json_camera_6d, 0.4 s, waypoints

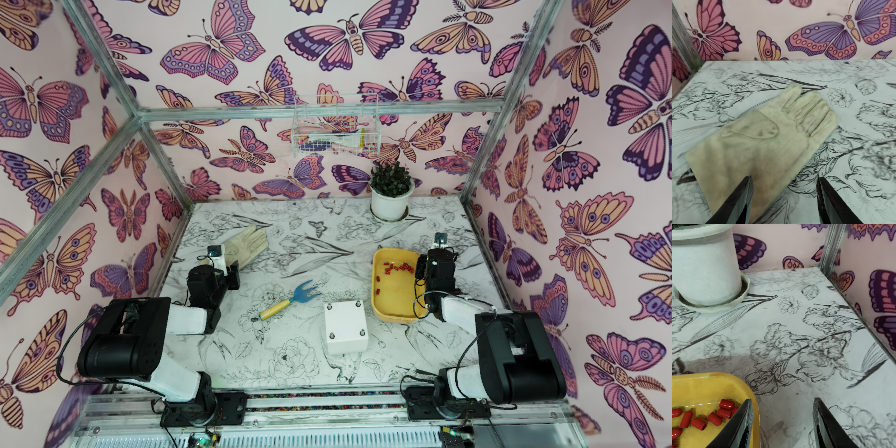R 300 105 906, 25 -34 91, 97 13 -21, 44. L -340 127 929, -3 -46 89, 100 -3 2, 45. Camera 874, -2 -65 -76
{"right": {"position": [0.300, 0.105, 0.906], "rotation": [0.049, -0.931, -0.362, 0.968, 0.133, -0.212], "gripper": 0.044}, "left": {"position": [-0.340, 0.127, 0.929], "rotation": [-0.016, -0.887, -0.462, 0.999, -0.029, 0.020], "gripper": 0.045}}

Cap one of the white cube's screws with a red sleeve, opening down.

{"right": {"position": [0.247, 0.122, 0.885], "rotation": [0.098, -0.995, 0.026, 0.987, 0.093, -0.132], "gripper": 0.017}, "left": {"position": [-0.340, 0.127, 0.929], "rotation": [-0.016, -0.887, -0.462, 0.999, -0.029, 0.020], "gripper": 0.000}}
